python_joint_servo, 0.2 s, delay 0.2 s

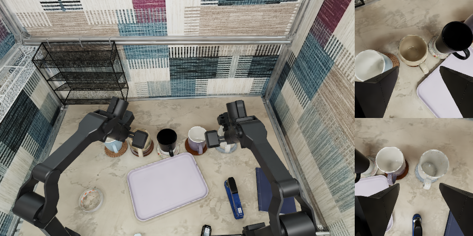R joints 8 85 74 -50 0 0, 360 -254 175, 49 7 -87, 14 -99 0, 70. L joints -25 100 90 -54 1 -2, 382 123 174, 40 -20 -89, -40 -91 2, 70. Camera -101 -60 883, 63 -1 -78, -4 -100 -2
right.servo_j([0.136, 1.476, 1.283, -0.865, -0.004, -0.007])
right.gripper.move(0.070)
left.servo_j([-0.436, 1.738, 1.577, -0.944, 0.009, -0.028])
left.gripper.move(0.070)

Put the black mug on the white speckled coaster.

left.servo_j([-0.317, 1.477, 1.284, -0.861, -0.001, -0.005])
